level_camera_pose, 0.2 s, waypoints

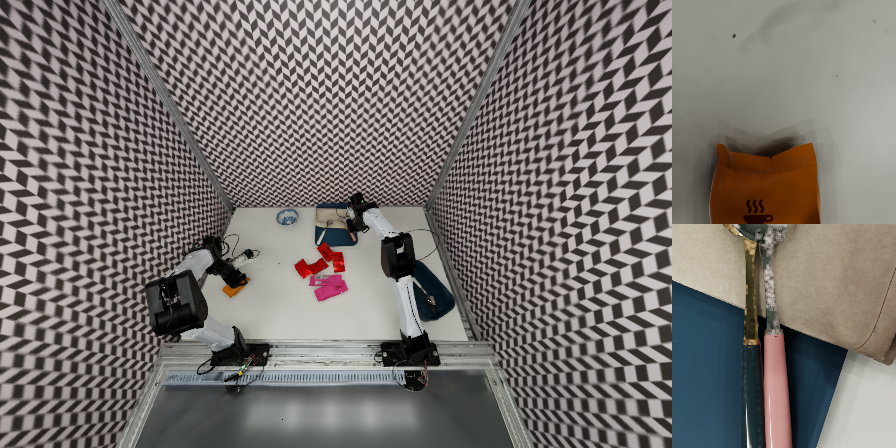R 81 829 641, -14 93 33, 95 3 32, 16. L -429 841 393, 15 98 14, 73 -1 -68, 77. Camera 899, -1 78 63, 100 1 0
R520707410486593533595503532016 L393710348515598514573499432077

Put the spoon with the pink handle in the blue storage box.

R520708413488593536595500530017 L393710348515598514573499432078
